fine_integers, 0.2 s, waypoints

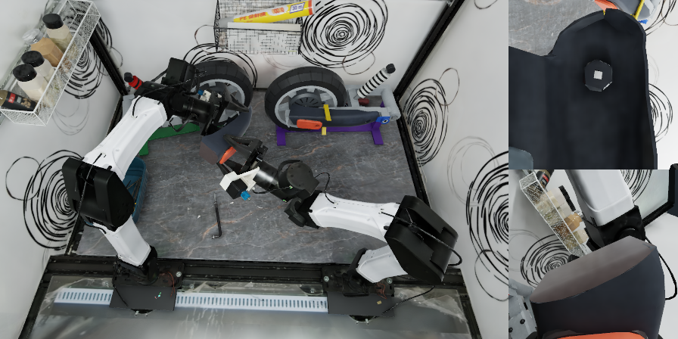R 230 72 340, 42 86 31, 35 -46 81, 56. L 356 52 279, 6 -87 -50, 34 -45 83, 87. Camera -130 -11 886, 49 2 -87, 3 -100 0
22992,7179,33982,-8627,-15873,-24802,5621,35568,5153,27853,20557,3927,-1502,8657

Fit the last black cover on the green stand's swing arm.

22976,7173,34292,-8529,-15813,-24907,1505,35545,7524,29438,20522,3999,-1406,8780
